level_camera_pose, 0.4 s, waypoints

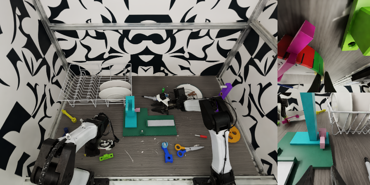R 100 825 545, -96 26 -2, -2 0 100, 31. L -250 856 275, -34 93 -15, 27 -5 -96, 4. Camera 887, 1 78 63, 100 -1 0
R525706386404526498498500600031 L438714319466593485527495404004

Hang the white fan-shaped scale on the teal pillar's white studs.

R525706386403526498498500600032 L437708316465592481528491404000
